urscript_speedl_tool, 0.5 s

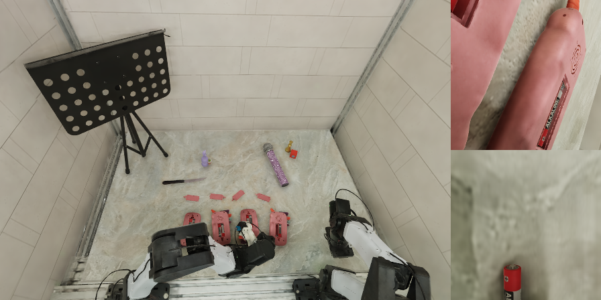R 441 873 252, 33 94 -2, 0 -2 -100, 27. L 198 870 281, 63 53 57, 39 -85 36, 0. Camera 902, 2 78 63, 100 -3 0

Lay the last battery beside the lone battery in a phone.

speedl(in_tool([-0.007, 0.002, 0.019, 0.00, 0.00, 0.00]), a=5) # right
rq_move(175) # right
speedl(in_tool([-0.001, 0.000, 0.000, 0.00, 0.00, 0.00]), a=5) # left
rq_move(255) # left
